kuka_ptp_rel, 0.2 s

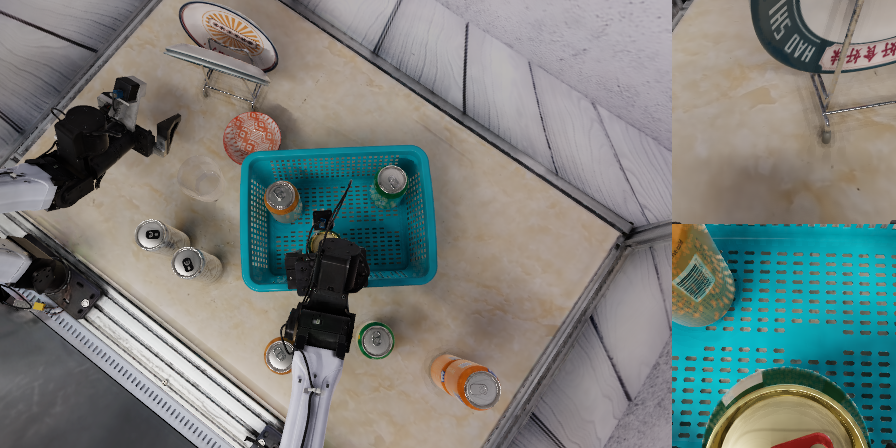R joints 26 92 58 -23 -9 -12, 349 -110 105, 43 37 -82, 64 -77 -1, 84. L joints 2 87 24 34 -6 0, 382 336 85, 87 13 -48, 11 -99 -6, 88. Camera 277 -188 960, 15 11 -98, 59 -81 0

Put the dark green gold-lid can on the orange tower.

R: PTP_REL {A1 0.10, A2 1.15, A3 -0.13, A4 1.26, A5 0.05, A6 0.08}
R: GRIP(85.2)
